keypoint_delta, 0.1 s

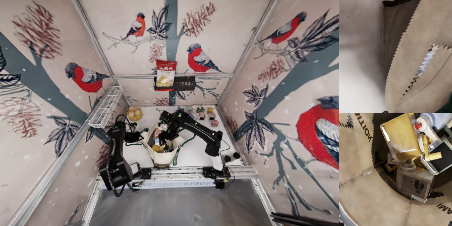R -28 631 273, -36 89 -28, 70 46 55, 90. L -227 710 337, 53 81 27, 84 -54 -4, 10. Camera 884, 0 76 65, 100 0 0

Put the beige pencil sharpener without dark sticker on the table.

R483542494518512491540500487 L500500500495503500505497499
